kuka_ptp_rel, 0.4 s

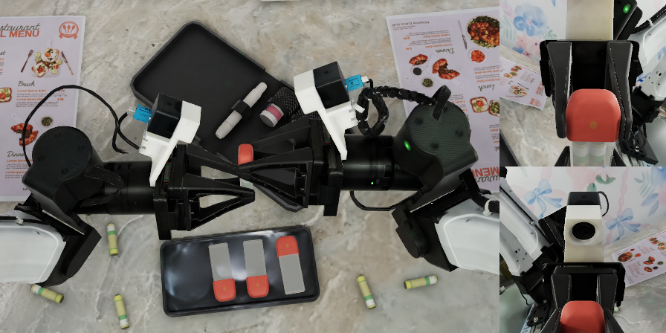R joints 27 95 33 64 -63 29, 255 -9 212, 1 100 2, 89 0 -45, 28. L joints -29 100 28 72 60 -26, 238 1 179, 0 -100 1, -89 0 45, 25. Camera 3 -4 850, 36 0 -93, 0 -100 0

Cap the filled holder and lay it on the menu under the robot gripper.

R: PTP_REL {A1 -1.15, A2 -0.42, A3 0.76, A4 3.75, A5 2.75, A6 0.94}
R: GRIP(0.0)
L: PTP_REL {A1 0.67, A2 0.26, A3 -1.36, A4 -3.21, A5 3.51, A6 -0.19}
L: GRIP(46.4)
